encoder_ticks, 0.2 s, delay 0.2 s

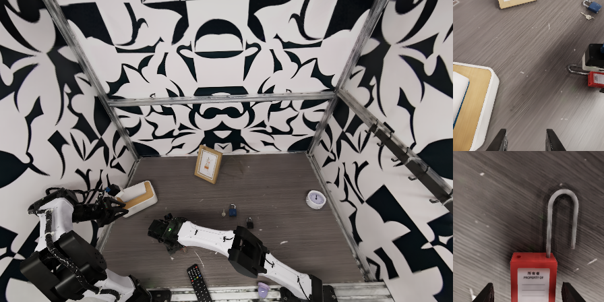R joints 70 146 132 -64 9 38, 203 196 35, 22 13 -97, 51 -86 0, 58. L joints 44 93 80 -79 44 96, 283 407 201, 44 -55 -71, -77 -64 1, 35. Camera -62 -17 877, 70 0 -72, -2 -100 -2
2850,3713,3544,1316,2153,2486,58,2546,3110,2955,1146,2548,3137,35

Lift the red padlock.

2845,3734,3535,1334,2152,2492,59,2546,3110,2955,1146,2548,3137,36
